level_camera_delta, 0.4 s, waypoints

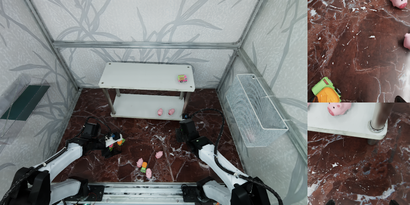R 173 776 407, -3 74 68, 100 -2 7, 53. L -199 818 337, 70 68 22, 28 3 -96, 76. Camera 894, 0 78 62, 100 0 0

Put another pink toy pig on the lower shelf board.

R625480478503500502501 L582504437496575512499
